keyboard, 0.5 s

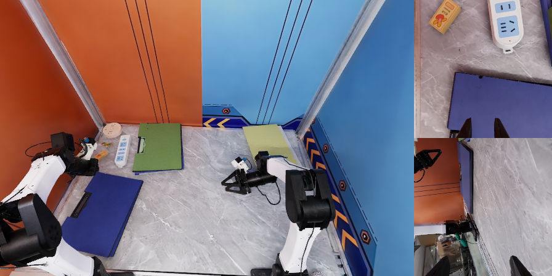R 89 730 370, -93 35 -9, 34 94 2, 55. L -470 709 434, -2 91 42, 100 4 -4, 21. Camera 835, 1 76 65, 100 -1 0

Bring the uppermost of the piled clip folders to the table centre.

L> a55 f46 s81 k3 e4
